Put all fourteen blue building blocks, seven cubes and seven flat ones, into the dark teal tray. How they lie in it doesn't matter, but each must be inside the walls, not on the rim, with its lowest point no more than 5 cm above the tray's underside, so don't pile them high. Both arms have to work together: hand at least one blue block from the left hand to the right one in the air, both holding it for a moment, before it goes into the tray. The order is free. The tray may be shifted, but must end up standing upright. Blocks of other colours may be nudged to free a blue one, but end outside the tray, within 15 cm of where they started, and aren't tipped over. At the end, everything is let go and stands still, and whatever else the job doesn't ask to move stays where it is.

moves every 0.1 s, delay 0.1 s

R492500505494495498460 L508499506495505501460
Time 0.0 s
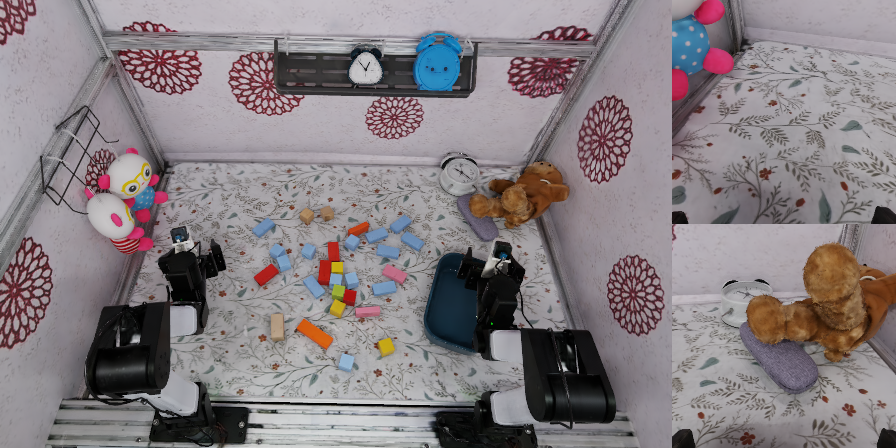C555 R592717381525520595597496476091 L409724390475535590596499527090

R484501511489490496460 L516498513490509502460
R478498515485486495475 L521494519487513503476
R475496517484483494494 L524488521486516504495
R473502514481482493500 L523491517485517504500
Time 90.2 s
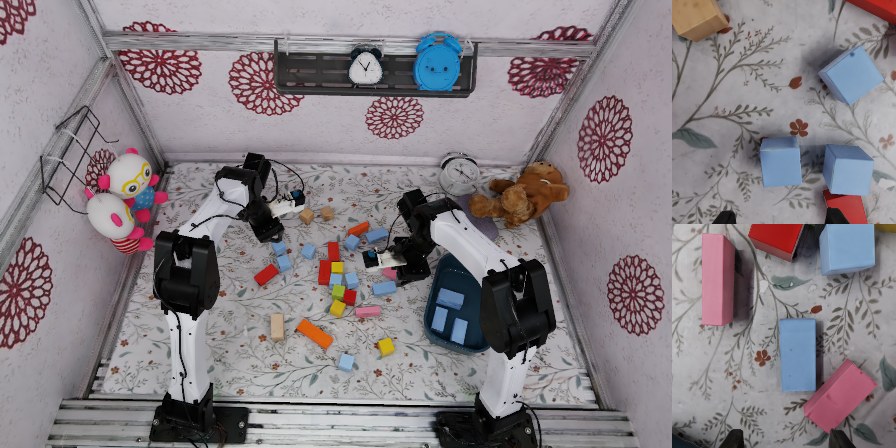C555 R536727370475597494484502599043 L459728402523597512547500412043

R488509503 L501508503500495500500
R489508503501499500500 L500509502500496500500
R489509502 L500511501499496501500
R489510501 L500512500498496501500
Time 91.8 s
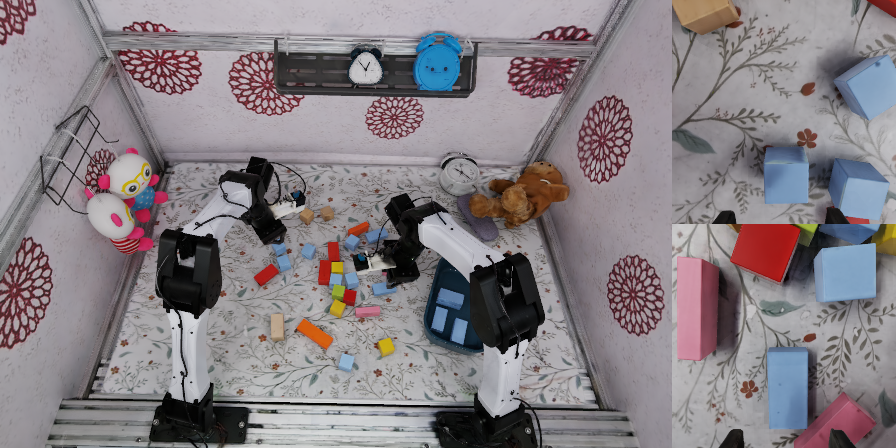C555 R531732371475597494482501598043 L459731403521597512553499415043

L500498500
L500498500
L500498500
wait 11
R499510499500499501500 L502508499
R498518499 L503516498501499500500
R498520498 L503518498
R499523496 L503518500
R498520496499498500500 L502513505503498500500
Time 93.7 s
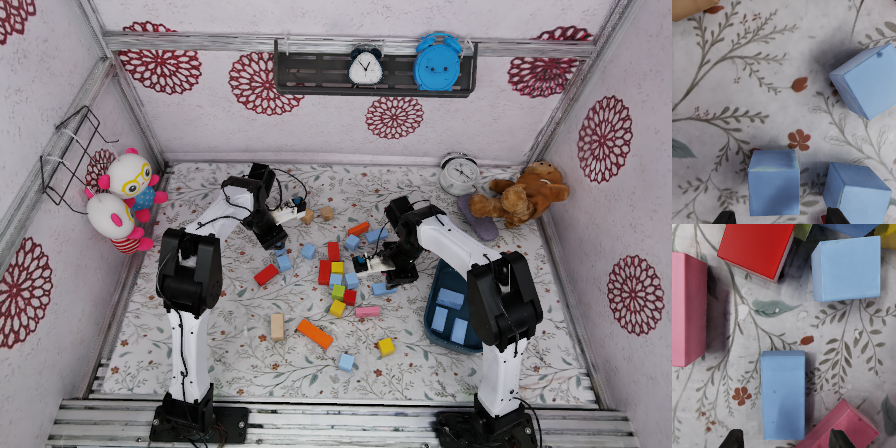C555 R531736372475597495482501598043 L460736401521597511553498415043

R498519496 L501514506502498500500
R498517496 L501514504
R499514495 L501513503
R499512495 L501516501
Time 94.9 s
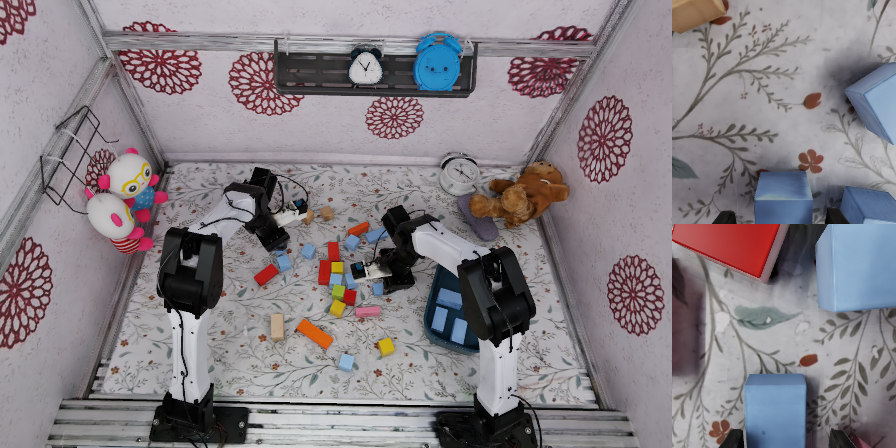C555 R530743373475597496482500598043 L461739403522596515553501416043

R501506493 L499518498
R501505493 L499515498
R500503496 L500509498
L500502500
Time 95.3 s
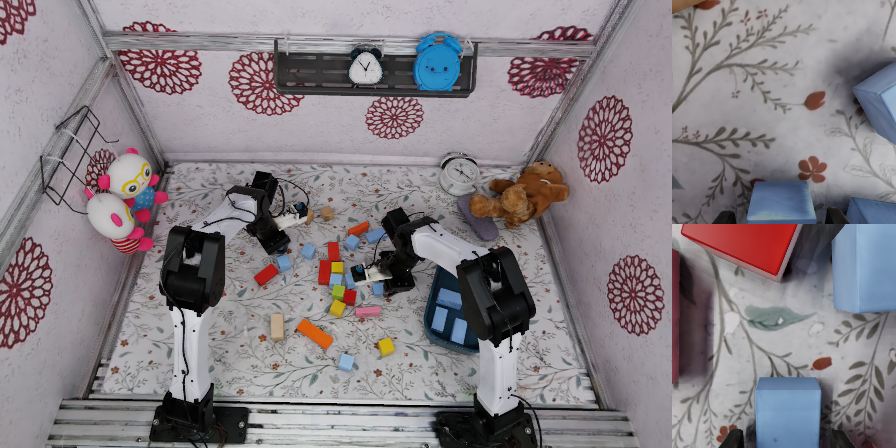C555 R531745371475597494481501598043 L460743402521597512554499416043

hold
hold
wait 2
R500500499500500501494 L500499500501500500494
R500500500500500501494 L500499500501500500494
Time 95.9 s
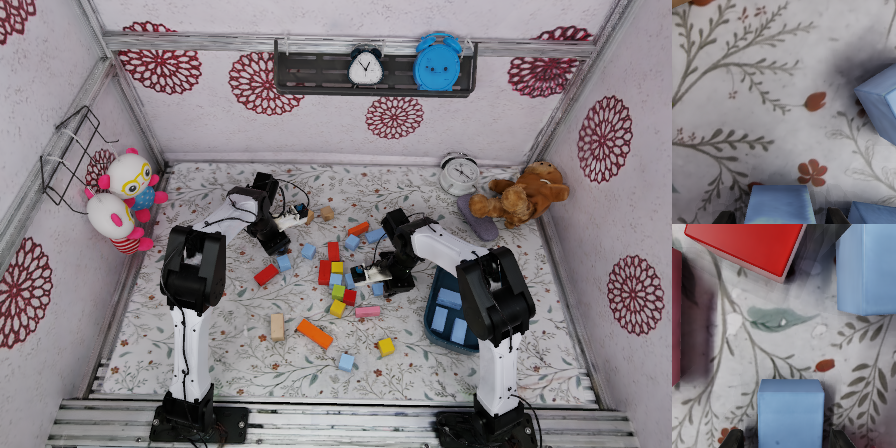C555 R531745371475597494481501598041 L460744402521597513554499416041

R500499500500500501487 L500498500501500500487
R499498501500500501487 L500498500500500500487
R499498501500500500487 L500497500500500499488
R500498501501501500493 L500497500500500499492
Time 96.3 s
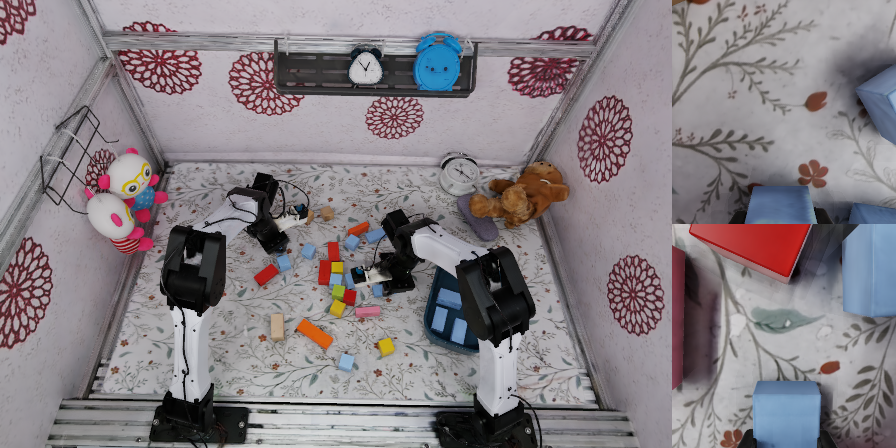C555 R530745370475597493480502598028 L460744402521597513554499416029

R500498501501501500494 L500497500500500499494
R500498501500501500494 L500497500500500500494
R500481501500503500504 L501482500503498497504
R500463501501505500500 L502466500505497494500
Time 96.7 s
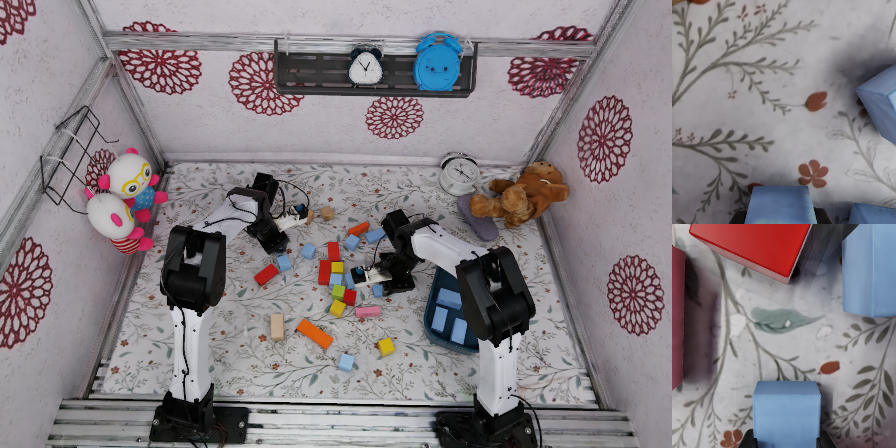C555 R531745370475597493480502598027 L460744402521597513554499416029

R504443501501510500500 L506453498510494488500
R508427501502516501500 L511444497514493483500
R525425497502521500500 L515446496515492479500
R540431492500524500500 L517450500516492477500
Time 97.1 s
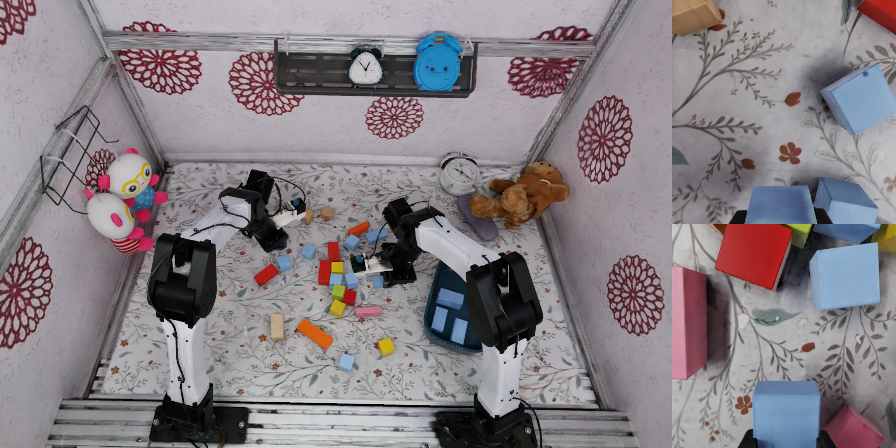C555 R530732371474596497488500599027 L462733399529594520558500419029

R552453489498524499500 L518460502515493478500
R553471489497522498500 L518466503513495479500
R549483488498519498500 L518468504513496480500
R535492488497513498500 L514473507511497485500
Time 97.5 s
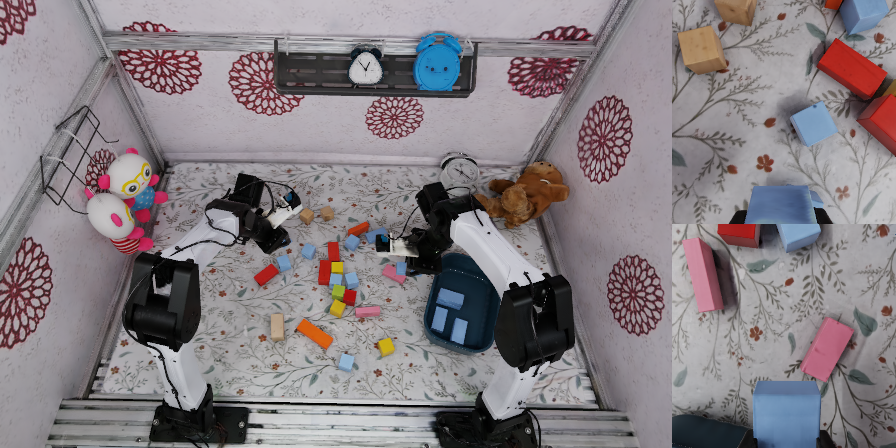C555 R546717369473596503513500599027 L467723396545583533564496423029

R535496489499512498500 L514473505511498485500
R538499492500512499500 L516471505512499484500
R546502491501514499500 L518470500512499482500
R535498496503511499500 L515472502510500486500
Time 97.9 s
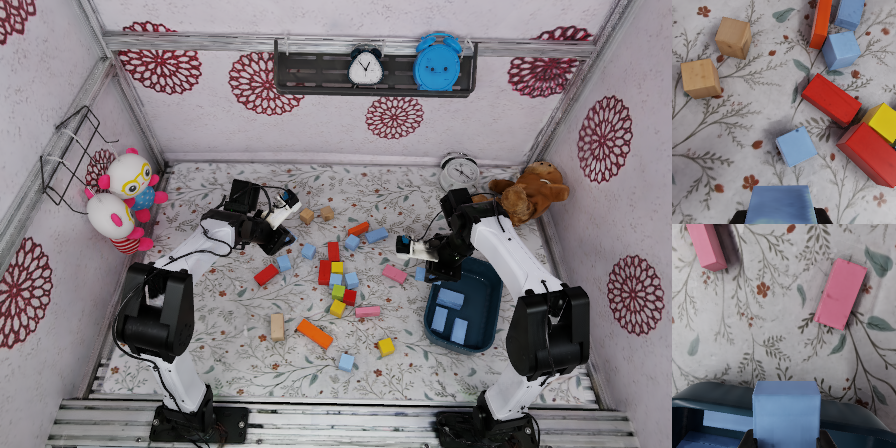C555 R555718366474597502524504597027 L470720395552576538565493425029

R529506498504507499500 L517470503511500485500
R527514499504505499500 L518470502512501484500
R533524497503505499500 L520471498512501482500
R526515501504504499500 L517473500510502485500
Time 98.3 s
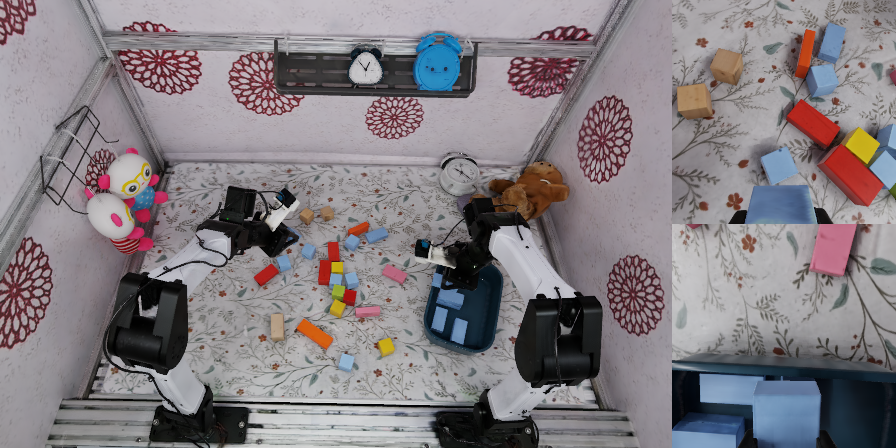C555 R567724362474597503534506594027 L473716393561566543566487426029

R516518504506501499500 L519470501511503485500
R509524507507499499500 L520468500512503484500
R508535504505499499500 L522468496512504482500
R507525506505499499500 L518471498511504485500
